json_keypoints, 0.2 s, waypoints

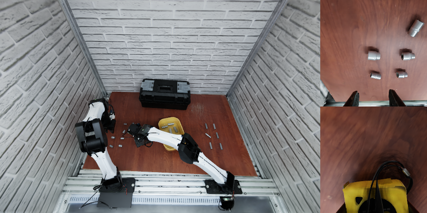R 269 186 17, 23 14 -96, 42 -91 -4, 57. L 303 406 99, -19 0 -98, -3 -100 0, 39. Camera -113 66 891, 63 0 -78, 1 -100 1
{"right": {"points": [241.8, 168.7, 132.4, 252.9, 220.9, 18.2, 285.3, 150.7, 15.4]}, "left": {"points": [325.7, 405.6, 216.8, 301.6, 376.6, 99.1, 303.6, 435.7, 99.0]}}

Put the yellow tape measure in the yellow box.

{"right": {"points": [238.8, 159.2, 182.2, 252.0, 208.0, 68.3, 280.4, 147.0, 65.4]}, "left": {"points": [325.9, 405.7, 216.3, 301.7, 376.4, 98.7, 303.7, 436.0, 98.6]}}
